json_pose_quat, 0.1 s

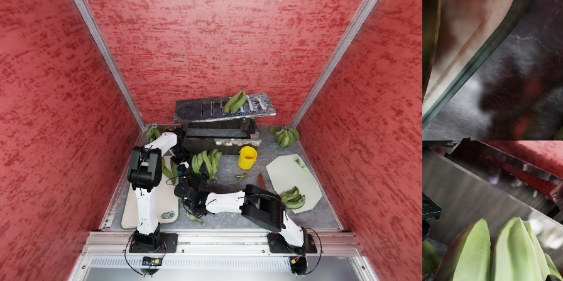R 311 124 152, 99 -10 -6, -6 -86 51, 73. L 385 210 35, -10 -17 -98, 72 -69 5, 25. Camera -51 59 797, 63 -1 -77, 0 -100 1
{"right": {"position": [0.311, 0.124, 0.152], "rotation": [0.217, 0.710, 0.156, 0.652], "gripper": 0.073}, "left": {"position": [0.385, 0.210, 0.035], "rotation": [0.062, 0.916, 0.388, -0.078], "gripper": 0.025}}

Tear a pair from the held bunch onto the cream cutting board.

{"right": {"position": [0.313, 0.121, 0.163], "rotation": [0.211, 0.710, 0.142, 0.657], "gripper": 0.062}, "left": {"position": [0.385, 0.208, 0.037], "rotation": [0.071, 0.918, 0.381, -0.079], "gripper": 0.014}}
